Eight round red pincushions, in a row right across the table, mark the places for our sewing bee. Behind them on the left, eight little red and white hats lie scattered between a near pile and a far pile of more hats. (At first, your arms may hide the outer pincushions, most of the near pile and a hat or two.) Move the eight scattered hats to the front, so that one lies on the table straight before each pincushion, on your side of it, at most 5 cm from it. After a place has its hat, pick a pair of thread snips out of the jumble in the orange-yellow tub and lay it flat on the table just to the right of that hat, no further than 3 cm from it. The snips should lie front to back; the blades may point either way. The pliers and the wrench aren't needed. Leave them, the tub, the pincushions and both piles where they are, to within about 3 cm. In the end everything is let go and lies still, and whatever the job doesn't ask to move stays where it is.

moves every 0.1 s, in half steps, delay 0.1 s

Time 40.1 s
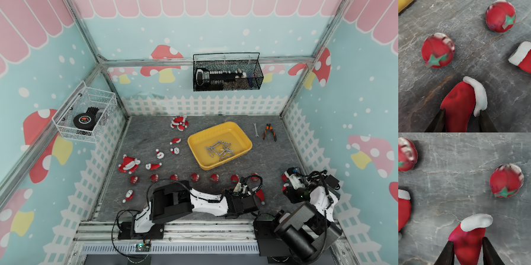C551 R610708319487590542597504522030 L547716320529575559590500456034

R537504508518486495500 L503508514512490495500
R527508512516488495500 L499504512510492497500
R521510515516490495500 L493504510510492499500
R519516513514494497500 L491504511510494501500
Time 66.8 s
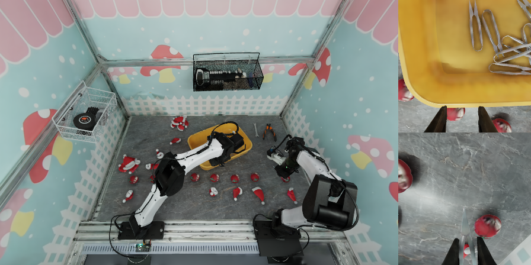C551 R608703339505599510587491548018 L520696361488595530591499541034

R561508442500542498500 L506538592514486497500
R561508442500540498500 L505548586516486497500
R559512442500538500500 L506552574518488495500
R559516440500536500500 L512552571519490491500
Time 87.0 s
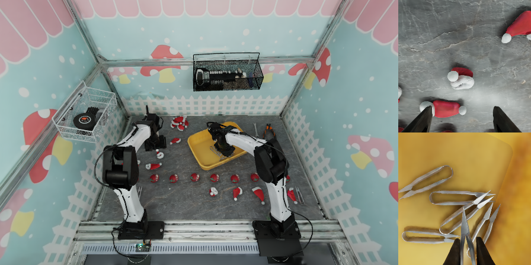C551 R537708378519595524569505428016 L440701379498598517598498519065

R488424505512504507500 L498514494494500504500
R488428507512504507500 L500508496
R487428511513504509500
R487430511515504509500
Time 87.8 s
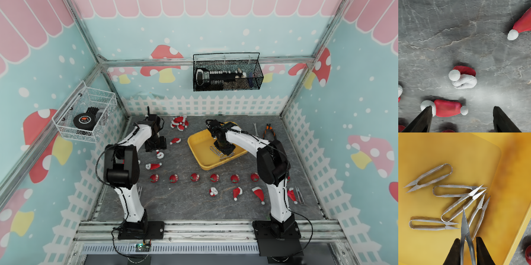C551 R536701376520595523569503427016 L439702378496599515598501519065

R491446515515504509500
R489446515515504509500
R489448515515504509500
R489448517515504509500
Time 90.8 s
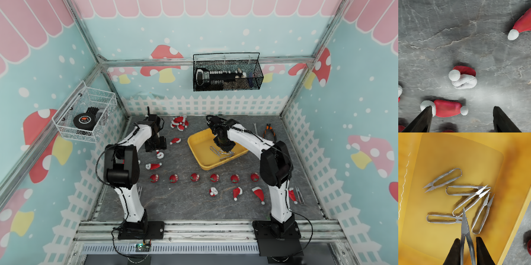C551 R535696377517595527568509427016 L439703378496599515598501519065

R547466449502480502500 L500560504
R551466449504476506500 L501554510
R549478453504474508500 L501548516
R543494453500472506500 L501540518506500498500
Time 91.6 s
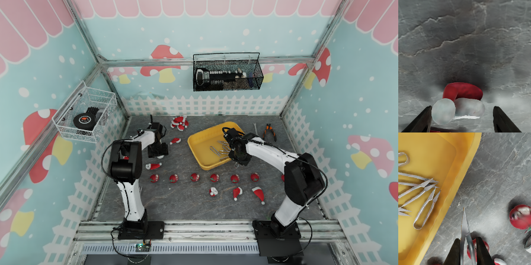C551 R554698357517596523581500441016 L439719378496599513598502519065

R537498452498464508500 L500514508
R537502448496464508500 L500510504502502500495
R539502446496462508500 L500506502502502500495
R539502446496462508500 L500506500502502500492
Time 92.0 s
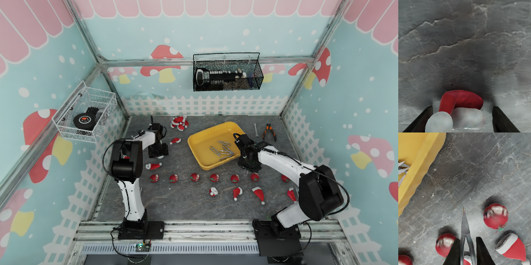C551 R564700347514597521588497453016 L439720378496599514598501519062

R537502446496462508500 L500504500502502498492
R537504446496462506500 L500504500500502500492
R537506446496462506500 L498504498500500500492
R539510444496462506500 L498502498500500500492
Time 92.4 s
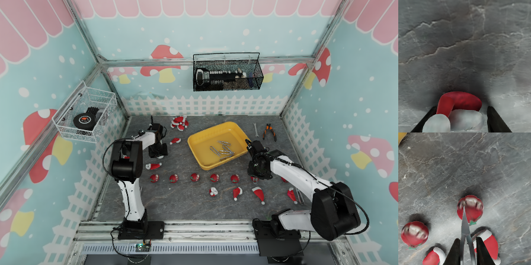C551 R573702338511597519594496466016 L440721379497599514598500519051

R539512442494460506500 L498504498500500500492
R538516440494460506500 L498502496498500500492
R537520442494462506500 L500504496498500500492
R533530442494462506500 L500502496498500500492
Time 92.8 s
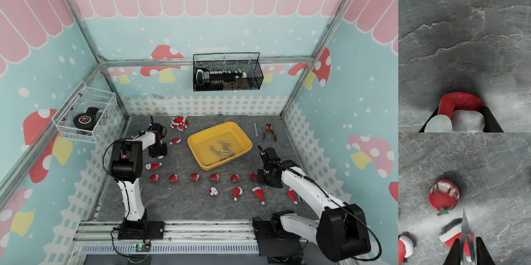C551 R582704329509598518598495479016 L440721379497599515598500519041

R531538446494462506500 L500502498500500500492
R519546457494464506500 L500502498498500500492
R510550471498466506500 L500502498498500500492
R496546492502472508500 L500488496498500500492
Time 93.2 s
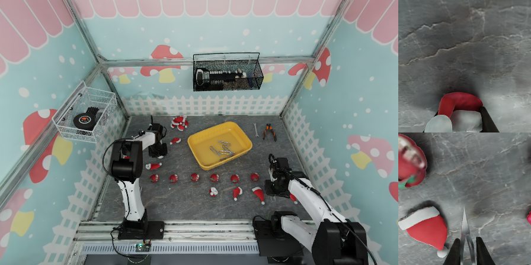C551 R590711319508599512599493490016 L440721379497599515598500519035

R489542509509480509500 L500476496498500500492
R487530519511488509500 L502452494498500500495
R487522521511492509500 L504436494498500500506
R487510519510494507500 L504430500
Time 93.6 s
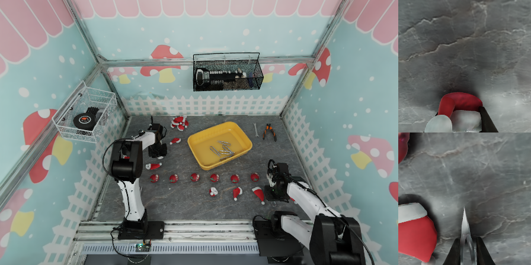C551 R591718316507599510600493499016 L440720377496599512598501519034

R487504517510496507500 L510424503508500500500
R487500513508496508500 L514424501510500499500
R487500509507496510500 L516428501510500499500
R486500507507496510500 L516436501510500499500
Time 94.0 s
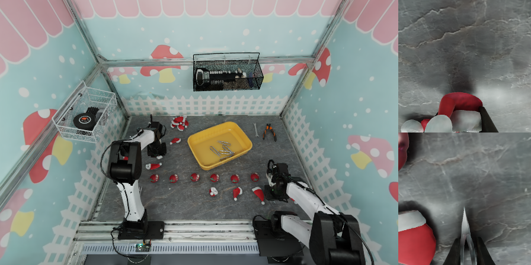C551 R591719318507599512600493499016 L440715375496599510598502519034

R486500507506496508500 L516442503510500499500
R488498505504498508500 L514446505510498499500
R490498507504498506500 L516448503510498499500
R494498504 L516450503510498499500
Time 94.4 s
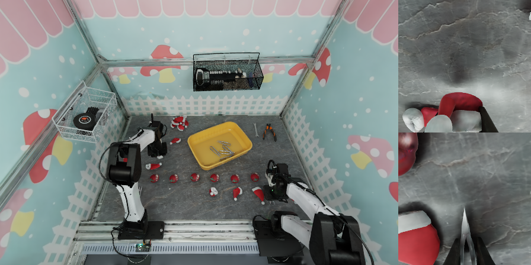C551 R590719318503599514600496500016 L442712374497599509598502518034

R498498502 L516450501512498499500
L512454503512498499500
L508460506510498499500
L504466506508498500500
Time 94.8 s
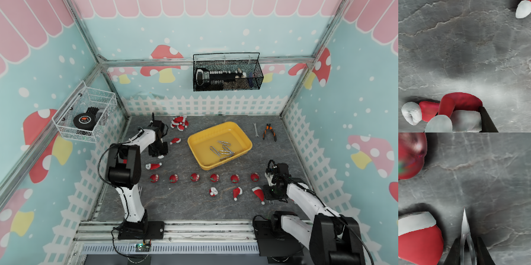C551 R589719319502599515600498501016 L443710373497599511598501518034

L504470506508498500500
L504470506508498500500
L504470506508498500500
L504472506508498500500
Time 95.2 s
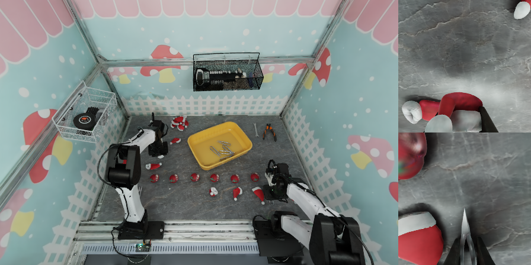C551 R590719319502599515600498501016 L443709373497599512598501519034

L502478506
L500488504
L500496504
L500498504
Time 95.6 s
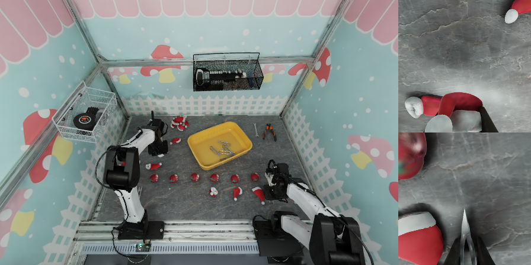C551 R590719319502599515600498501016 L444706373497599514598500519034

L500498504
L500498504
L500498504
L500498504
L500498504
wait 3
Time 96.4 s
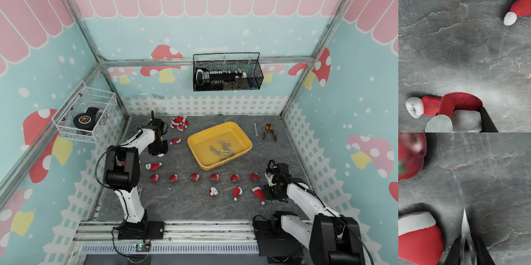C551 R590719319502599515600498501016 L444706374497599515598500519034

hold
R500500500500500500514 L507502484498502500500
L516502465498504500500
L526502440498506500500
R500500500500500500493 L531504420498506500500
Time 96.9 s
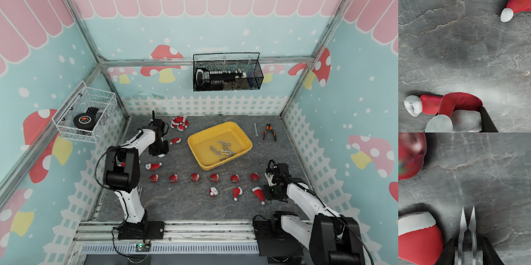C551 R590719319502599515600498501029 L446706370497599514599500517034

L533506416500506500500
L531508418500506500500
R500482500500500500506 L533510422500506500500
R500464500500500500506 L535512424500506500500
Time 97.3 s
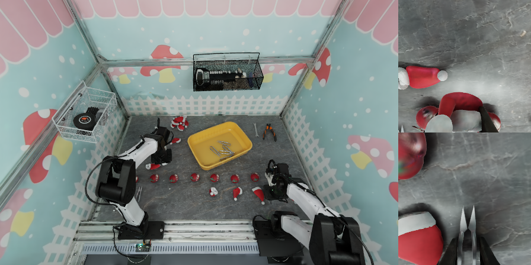C551 R590719319502599515600498501024 L451705358498599514599500512034

R491440511500496500500 L540514425500504500500
R483422525502492500500 L542514425498504500500
R470424538500490500500 L546514429498504502500
R458434541496488500500 L546516431498504502500
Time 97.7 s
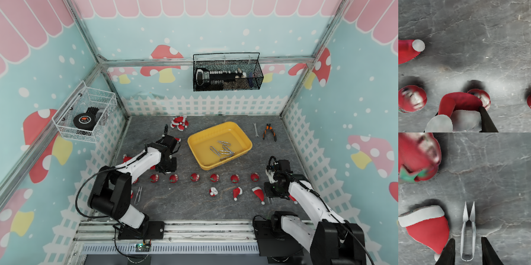C551 R588711321502599516600498504028 L459705347499599515600500506034

R451450543494490500500 L550518433498502502500
R449458547494492500500 L550518437498502502500
R447464553498492500500 L555518443498500502500
R445466559498492500500 L557520448498500502500
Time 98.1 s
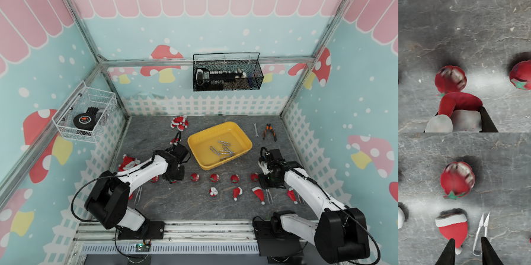C551 R580704328499599513599499514028 L470706337500599515600500499034

R444468562500492500512 L559522452498500502500
R444470564500490502512 L559526454496500502500
R442472564500490502506 L562534458496498504500
R442474564500488502500 L564536464496498504500
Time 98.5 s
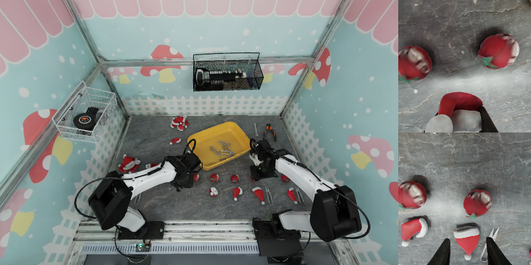C551 R571700337498599511598499521039 L481707328502599515600499493034

R438474564500486502500 L560540472498498502500
R438476562500486502500 L553546479
R436478562498484502500 L529554488500496502500
R436480560498484502500 L516556497
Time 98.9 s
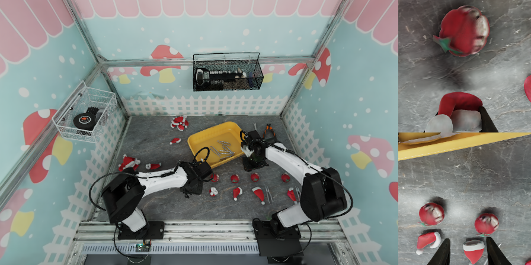C551 R563697348497599511596499529039 L491712323501599514600500491034

R436482560496482502500 L502550502
R435484558496480504500 L492548498
R435486556496478502500 L488540495498498506500
R435490554496478502500 L488532495498498506500
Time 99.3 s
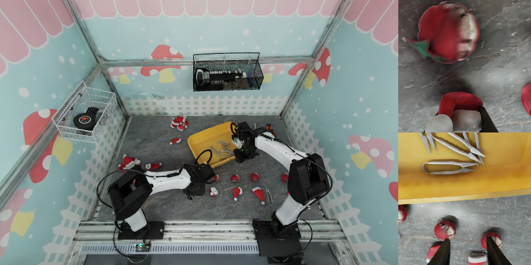C551 R553695359496599510593501536039 L494716323503599515600498492034

R433492554494478502500 L486528493498498506500
R433494554494478502500 L483526491496498508500
R435496554494478502500 L481526491496498508500
R435498550494478502500 L481526491496500508500
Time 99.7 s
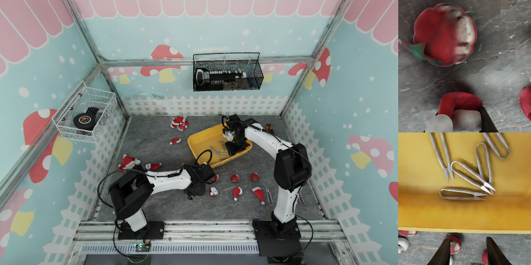C551 R544694369494599508589502545039 L494717324504599516600497493034

R435504548494480502500 L481522491496500508500
R435510546492480500500 L488514495498500506500
R436522542492480500500 L496504500
R438530540492480500500
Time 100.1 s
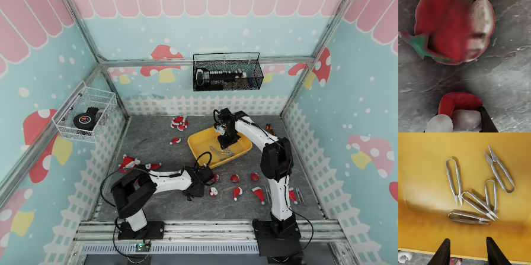C551 R534695380492599507585503553039 L492720323501599515600501493034

R446546529492480500500
R453552523492482500500
R467544510492486500500
R472542506494488500500
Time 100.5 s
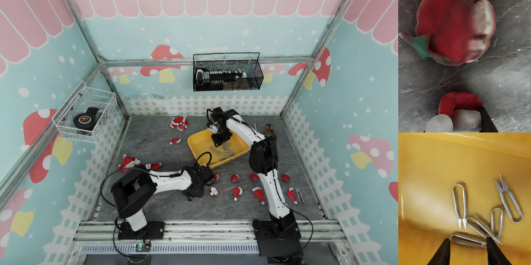C551 R527702387491600504580505560039 L492720323500599515600501493034

R476538503496490502500
R476536503498490502500
R476530503500492502500
R476530503500492502500
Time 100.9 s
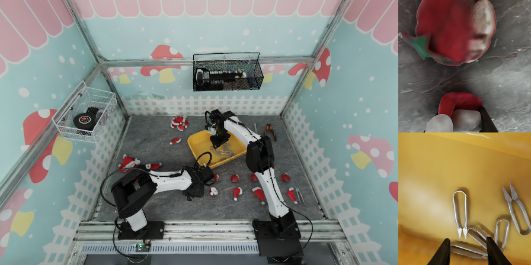C551 R526707387492600502578506563039 L492720323500599515600501493034

R478530503500494502500
R480534501
R484536499
R486534497
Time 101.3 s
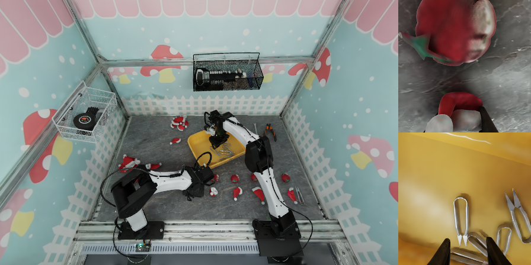C551 R525709388491600503577505563039 L492720323500599515600501493034

R486534495
R484534497
R484532495
R486528495
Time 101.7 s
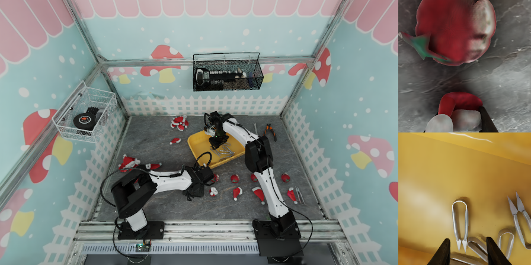C551 R525711389491600503577505564039 L492720323500599515600501493034

R486524495
R486522495
R488520493
R488520493
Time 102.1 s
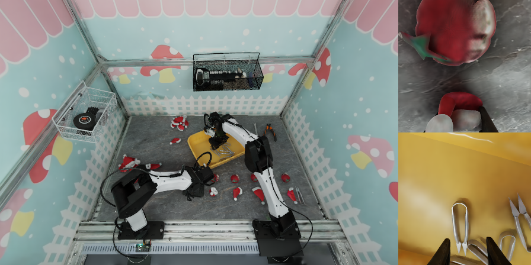C551 R525712389491600503577505564039 L492720323500599515600501493034

R488516495
R492510496
R496504498
hold
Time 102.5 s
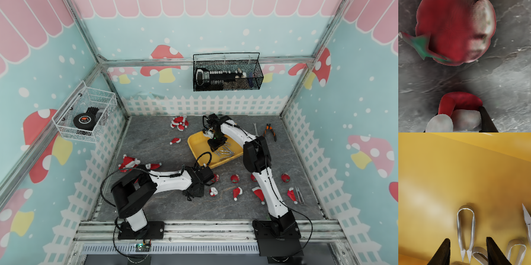C551 R523715387491600501576506565039 L492720323500599515600501493034

R500494504
R500494502
R500494502
R500494502
R500494502
R500494502
R500496502
R500496502
R500496502
R500496502
R500496502
R500496502
R500496502
R500496502
R500496502
R500496502
R500502502 L500500500498500500514
R500510502504500502500 L500500500498500500505
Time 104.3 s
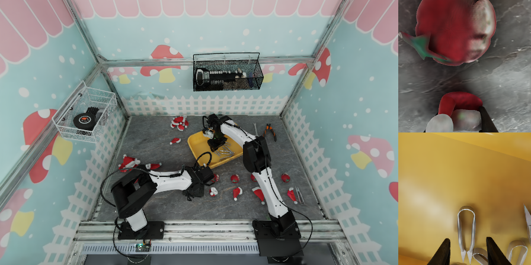C551 R523715388491600501576506565039 L492720323500599515600501493039

R500514502 L500500500500500500508
R502518498504498500500 L502498500
R500508500 L502498500500500498511
R498504502 L502498500500500498508
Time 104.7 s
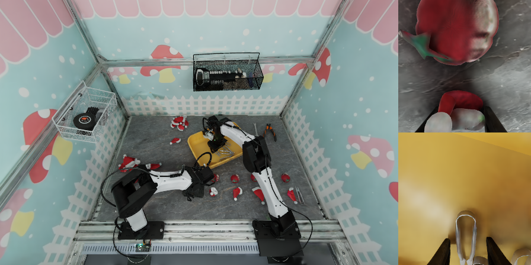C551 R523718387491600501576506565039 L492720323500599515600501493048

R498502500 L502478500
R500504498 L502460500
R500506496 L504432504500504498500
R500506496 L506408508502508494500
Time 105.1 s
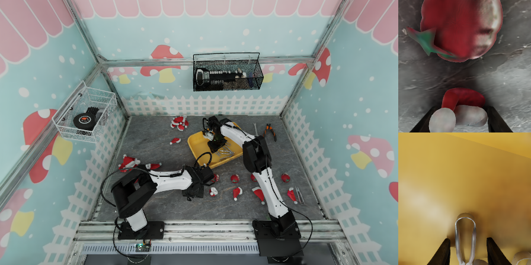C551 R523719388490600502576506565039 L491718322498599514600503493054

R500506496 L503400520504516494500
R500506496 L496404526502522496500
R500508496 L487420543500526500500
R500508498 L483432557500530500500
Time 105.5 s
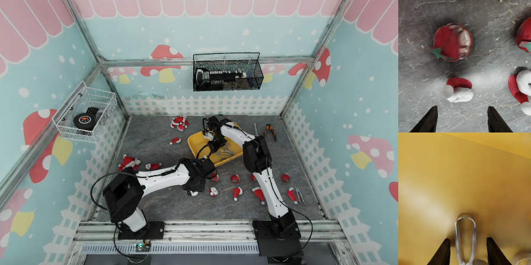C551 R523719388490599503576506565039 L493705326502599516599500486054

R500508498500500498496 L484450567502534498514
R500506498 L488464573502536498514
R500508496498500500492 L489480577500538498508
R500506496498500500494 L491488581500540498500
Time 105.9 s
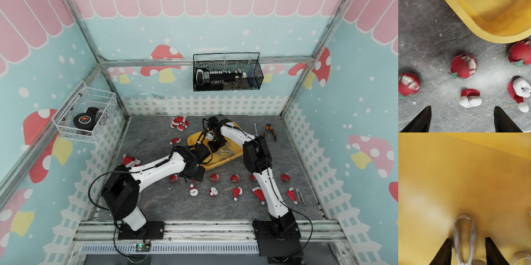C551 R523719388491600504576504565035 L490697338505598517596500474067

R498506494498500500492 L487494583502542498500
R498506492496500502494 L485494581504544496500
R498506492496500502492 L481496581504546494500
R497506490494500502494 L479498583506546494500
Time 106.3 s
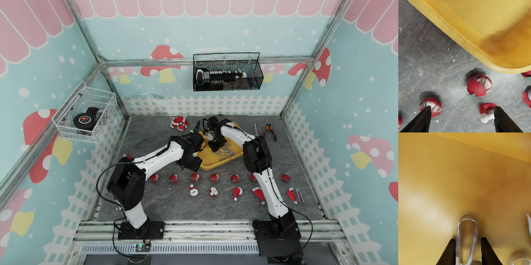C551 R523719389491599505576503565024 L485697352507599516590501456068

R498506492494500500492 L477500586506546492500
R498506492496500500493 L475502584506546492500
R500506494496500500492 L471504582508546492500
R504506496498500498492 L469506580508546492500
